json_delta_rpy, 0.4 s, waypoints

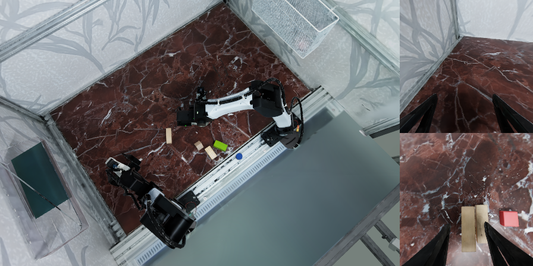R 304 -55 41, 45 -33 -83, -58 -81 1, 56. L 312 395 70, 88 26 -39, 28 -96 0, 92. Camera -10 188 1064, 21 -16 -96, -60 -80 0

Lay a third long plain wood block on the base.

{"right": {"position": {"x": -1.0, "y": 56.6, "z": 41.2}, "rotation": {"roll": 2.5, "pitch": 0.8, "yaw": 20.0}, "grip": 1.00}, "left": {"position": {"x": 0.1, "y": 0.0, "z": 0.2}, "rotation": {"roll": 0.0, "pitch": -0.1, "yaw": 0.0}}}
